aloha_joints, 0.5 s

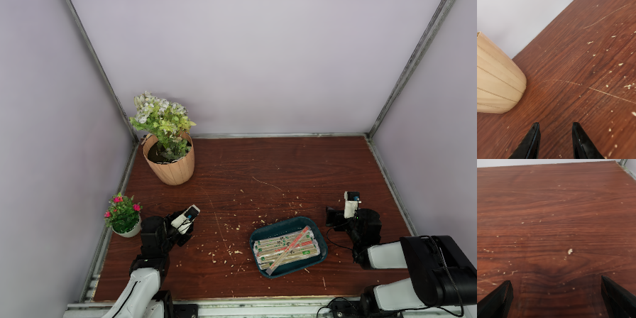R joints 1 84 10 47 2 1, 330 -305 45, 86 -2 -51, -3 -100 -1, 86. L joints 3 53 9 18 22 41, 288 251 102, 83 -34 -43, -53 -71 -46, 31. Camera -102 75 896, 62 0 -78, -2 -100 -1
[0.046, 0.929, 0.164, 0.309, 0.375, 0.716, 0.36, 0.018, 1.471, 0.174, 0.827, 0.031, 0.018, 1.00]

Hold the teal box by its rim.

[-0.074, 0.853, 0.325, -0.120, 0.467, 1.130, 0.35, 0.018, 1.471, 0.174, 0.827, 0.031, 0.018, 1.00]
